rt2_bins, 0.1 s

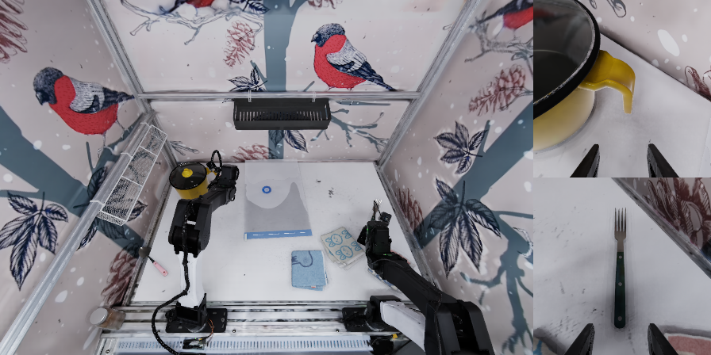R 290 -369 80, 70 -41 -59, -50 -86 1, 42. L 557 289 92, 73 40 -55, 57 -81 16, 41. Camera -98 64 897, 64 0 -77, -1 -100 0

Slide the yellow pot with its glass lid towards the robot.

0 128 128 128 128 128 128 138 128 128 128 129 128 128 139
